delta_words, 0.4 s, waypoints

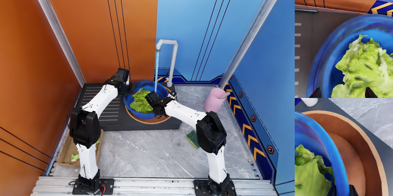R 115 732 553, 30 70 65, 76 23 -61, 16. L -115 671 634, 18 78 60, 98 -20 -3, 53. Camera 860, 0 76 65, 100 0 0

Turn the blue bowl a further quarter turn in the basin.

R right 6 near 21 tipnear 1 cw 12 tipright 2 close 6 L right 0 open 1
